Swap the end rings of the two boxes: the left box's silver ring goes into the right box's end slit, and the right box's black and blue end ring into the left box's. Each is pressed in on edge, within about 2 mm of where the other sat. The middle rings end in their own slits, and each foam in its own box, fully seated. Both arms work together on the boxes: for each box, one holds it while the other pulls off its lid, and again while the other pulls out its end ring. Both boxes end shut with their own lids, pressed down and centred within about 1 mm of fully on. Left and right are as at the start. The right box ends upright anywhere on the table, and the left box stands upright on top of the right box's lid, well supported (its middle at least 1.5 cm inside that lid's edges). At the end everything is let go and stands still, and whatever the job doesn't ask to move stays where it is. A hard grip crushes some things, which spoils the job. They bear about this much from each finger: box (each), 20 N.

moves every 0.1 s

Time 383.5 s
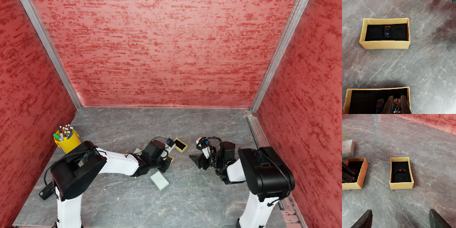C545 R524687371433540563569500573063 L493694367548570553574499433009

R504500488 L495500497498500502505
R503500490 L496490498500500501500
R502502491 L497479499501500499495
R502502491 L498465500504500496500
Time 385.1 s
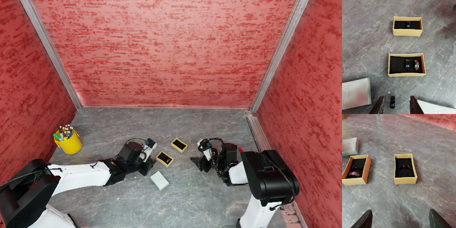C545 R525687369433541562568501573063 L473682358548566558578499437029

L486507496503501498500
L491500499504500497500
L498495503506500496500
L502493505507501495500
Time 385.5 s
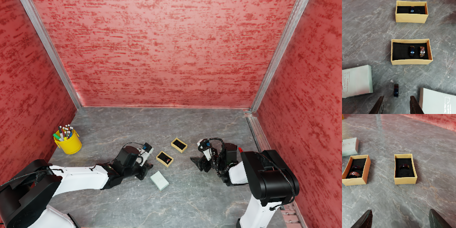C545 R525687369433541562568501573063 L469686356547567557578499437029

L502496505506501495500
L501499505505501496500
L500502504504500497500
L500503504504500498500
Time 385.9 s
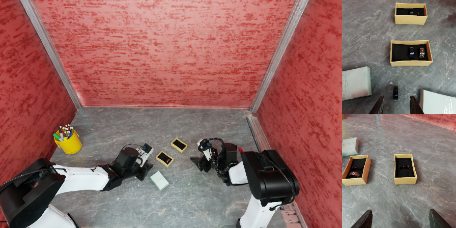C545 R525687369433541562568501573063 L470688356548566558578499437029

L500501504503500498500
L500500504503500498500
L500498504504500498500
L500497504504500498500
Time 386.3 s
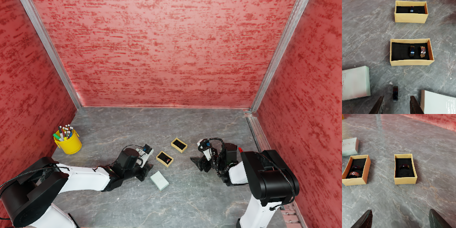C545 R525687369433541562568501573063 L470689356548565558578499437029

L499498503503500498500
L499497503503500498500
L499497503503500498500
L499497503503500498500
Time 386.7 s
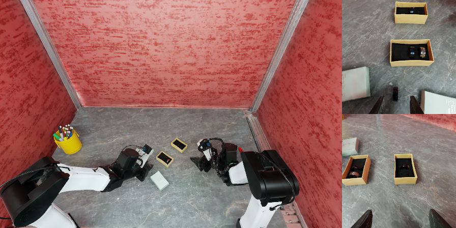C545 R525687369433541562568501573063 L470689356548565559578499437029

L499497503
L499497502
L500498501
hold
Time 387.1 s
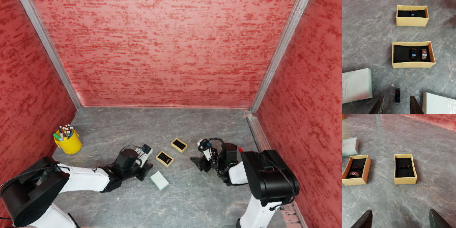C545 R525687369433541562568501573063 L470688357549563560578499437029

hold
hold
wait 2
L502505503
L503509505
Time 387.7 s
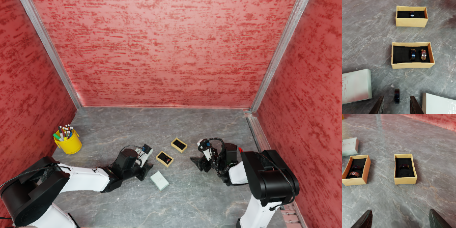C545 R525687369433541562568501573063 L470689357549563560578499437029

L504509505
L504507506
L505502507
L506502508
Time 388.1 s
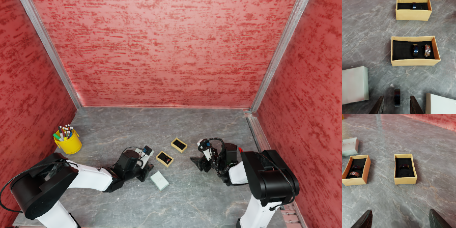C545 R525687369433541562568501573063 L470693357549564559578499437029

L506501507
L505501507
L505500507
L505500506
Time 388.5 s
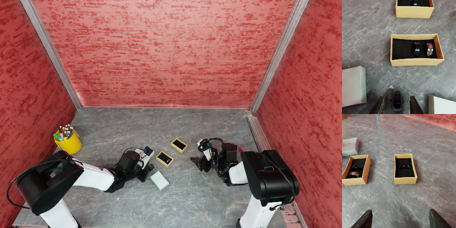C545 R525687369433541562568501573063 L470695358549564559578499437029

L505500506
L504498505
L504497505
L504496504
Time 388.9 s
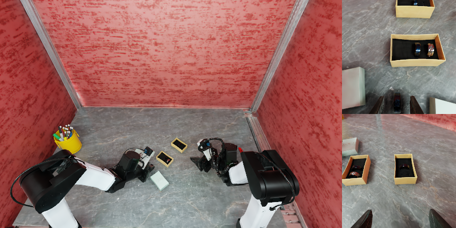C545 R525687369433541562568501573063 L471696358549564560578499437029

L503497504
L503497504
L503497503
L503497503
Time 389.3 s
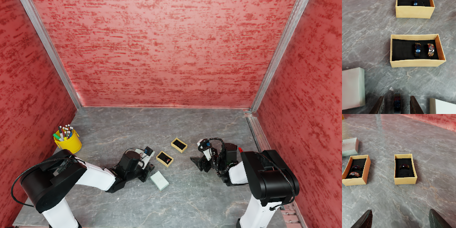C545 R525687369433541562568501573063 L471696359549563560578499437029

L503496503
L502497502
L501499501
hold
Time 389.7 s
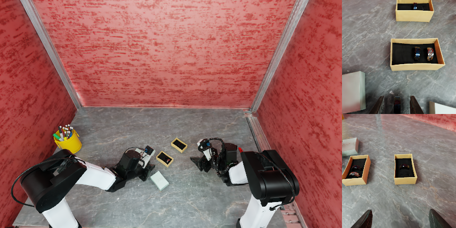C545 R525687369433541562568501573063 L471695359549563560578499437029

hold
L500500500500500500495
L500500500500500500495
L500500500500500500494
L500500500500500500494
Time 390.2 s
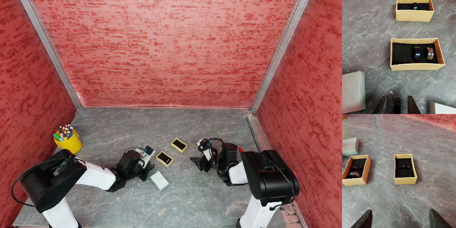C545 R525687369433541562568501573063 L471695359549563560578499437022

L500500500500500500494
L500500500500500500494
L500500500500500500494
L500500500500500500494
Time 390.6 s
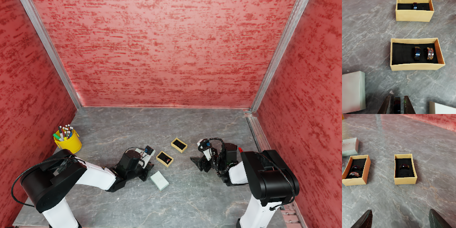C545 R525687369433541562568501573063 L471695359549563560578499437013

L500500500500500500495
L500500500500500500495
L500500500500500500495
L500500500500500500495
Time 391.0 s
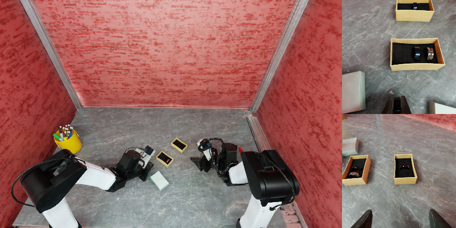C545 R525687369433541562568501573063 L471695359549563560578499437007

L500500500500500500495
L500500500500500500495
L500500500500500500495
L500500500500500500507
L501490501502500499500
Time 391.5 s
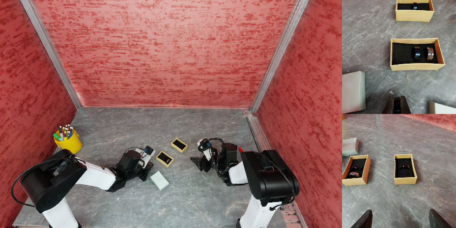C545 R525687369433541562568501573063 L471695359549563560578499437007

L502480503504500497500
L507459508509500494500
L512439513513500490500
L522447521509501493500
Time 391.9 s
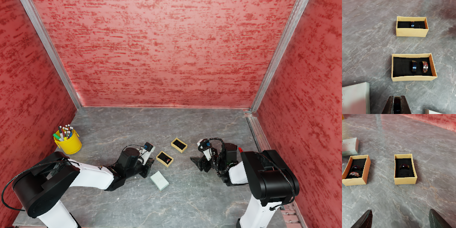C545 R525687369433541562568501573063 L474685362553555565578499437007

L528467526503501498500
L531491527497501503500
L521510514493501506500
L519520511491501508500
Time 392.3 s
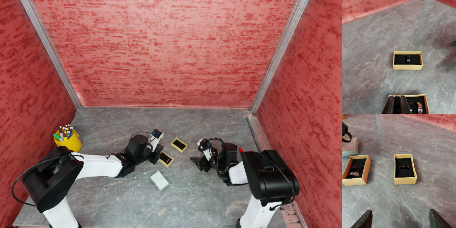C545 R525687369433541562568501573063 L484677372555551566577499436007

L520518513490501508500
L528512521491501507500
L522509514493501506500
L521511512492501507500
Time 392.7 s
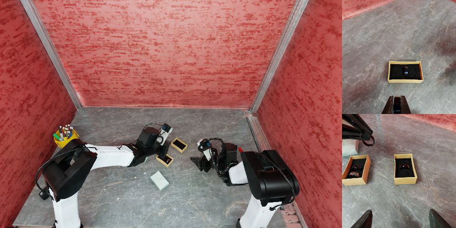C545 R525687369433541562568501573063 L493678380554556562576499435007

L521515513491501508500
L525515518491501508500
L517514511492501507500
L512516505492501507500
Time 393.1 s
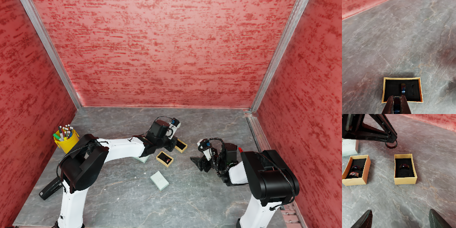C545 R525687369433541562568501573063 L502679387553561559575499434007

L510517502492501507500
L513516503493501506500
L510514501494501506500
L507515496495501505500
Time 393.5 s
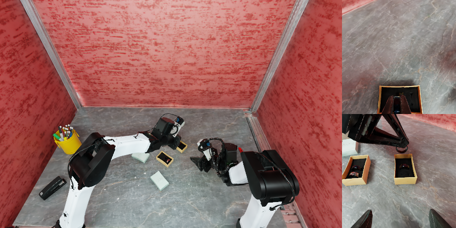C545 R525687369433541562568501573063 L506681390551564557575499433007

L505516494495500504500
L504517493496500504500
L504515493496500503500
L504514494497500503500
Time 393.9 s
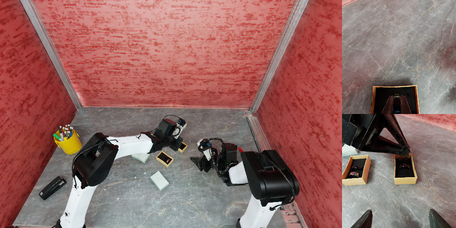C545 R525687369433541562568501573063 L508684389551566555574499432007

L504512495498499502500
L503510496
L502509496
L502507497
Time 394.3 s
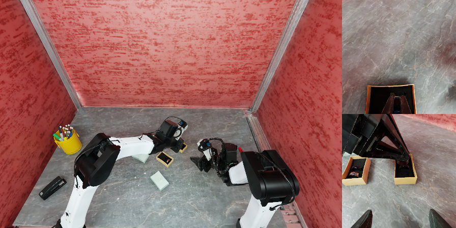C545 R525687369433541562568501573063 L509686388551567554573499432007

L501506498
L500506498
L500505499
L500505499
L500505499
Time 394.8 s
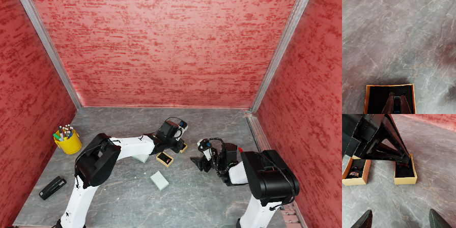C545 R525687369433541562568501573063 L509687388550568554574499433007

L500503499
hold
hold
hold
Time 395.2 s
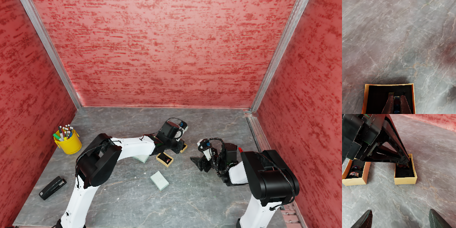C545 R525687369433541562568501573063 L509687388549568554575499433007

L503502500
L505504500
L507505500
L508505500
L508504501
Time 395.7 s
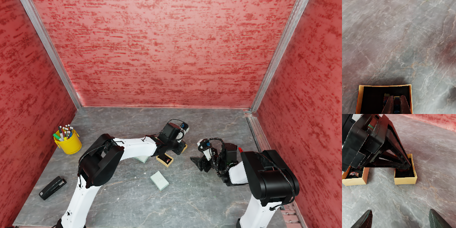C545 R525687369433541562568501573063 L511690387549569554574499433007

L506501502
L505500502
L504499502
L503498502
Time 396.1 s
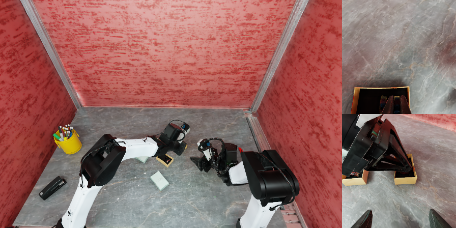C545 R525687369433541562568501573063 L512691387549569554574499433007

L503498502
L502498502
L502497502
L502498502
L502498501
L501498501
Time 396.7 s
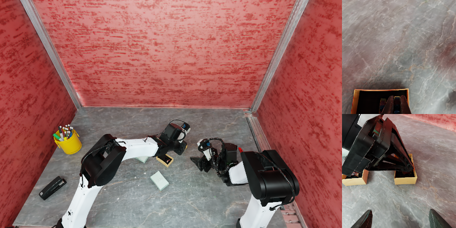C545 R525687369433541562568501573063 L512690387549568554574499433007

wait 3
L500502500
L500504499499500501500
L500507499
L499509499
L499509498
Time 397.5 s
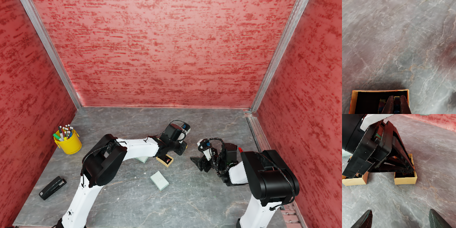C545 R525687369433541562568501573063 L512691388549569554574499433007

L499507498499500502500
L499505498
L498504498
L498503499
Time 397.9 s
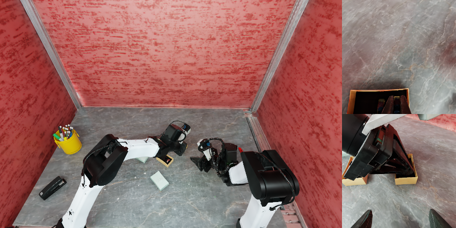C545 R525687369433541562568501573063 L512692388549569554575500433007

L498503499
L498503499
L498503498
L498503498
L498503499
L499502499
L499502499
hold
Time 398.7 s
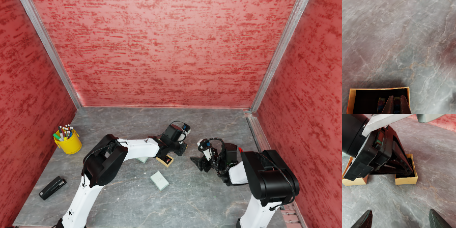C545 R525687369433541562568501573063 L512693387548570553575500433007

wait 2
L500503500
L500506500
L499510499
L498513498
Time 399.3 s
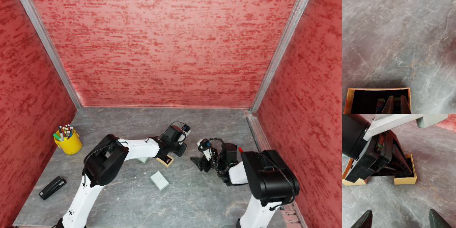C545 R525687369433541562568501573063 L512694387548570553575500433007

L498512498
L497514497
L496514496
L496515496
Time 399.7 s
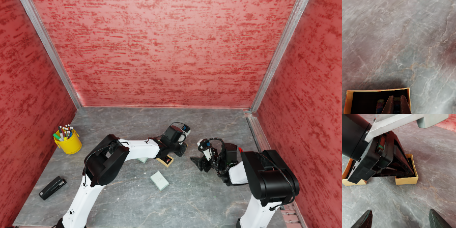C545 R525687369433541562568501573063 L512694388549568554575500433007

L495515495
L495515495
L496511495
L496508496
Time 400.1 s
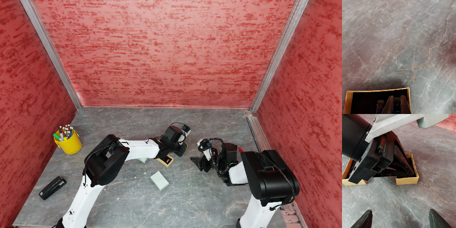C545 R525687369433541562568501573063 L513694388549568555575500433007

L497505497
L497502497
L498501497
L498501498
L498501498498500501514
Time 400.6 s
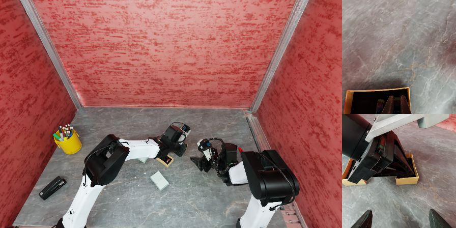C545 R525687369433541562568501573063 L512694388548569554575500433009

L498501498498500501505
L498501498
L499501498
hold
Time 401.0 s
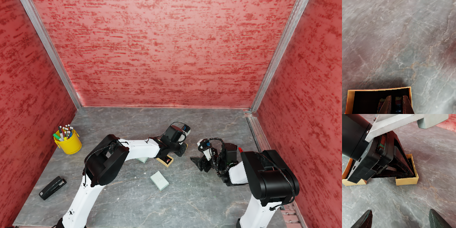C545 R525687369433541562568501573063 L512694388548570554575500434012

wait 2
L500490500501501498500
L501480500503501497500
L502458502506500494500
L503435503509500491500
L495434491509501491540
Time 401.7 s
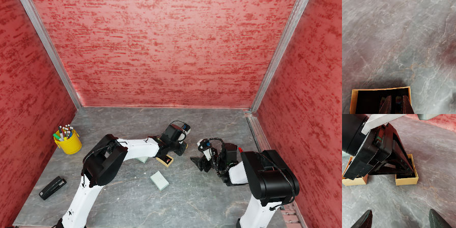C545 R525687369433541562568501573063 L512690387549568555575500434021

L487439478508503492540
L481456469506504494540
L481473465504505496540
L483482464503505497535
